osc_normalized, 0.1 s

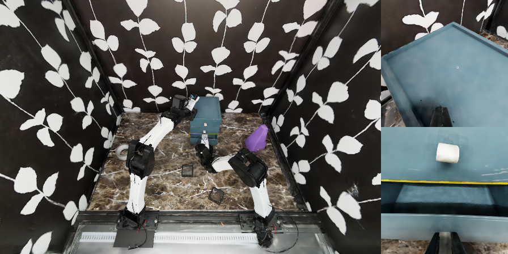R 437 -41 42, 91 -2 -41, -1 -100 1, 14. L 554 18 236, 66 -59 -46, -67 -74 0, 0. Camera -113 52 907, 62 -1 -78, 0 -100 1

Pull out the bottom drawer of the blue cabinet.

[-0.095, 0.003, 0.001, 0.000, 0.000, 0.000, 1.00, 0.000, 0.000, 0.000, 0.000, 0.000, 0.000, 1.00]
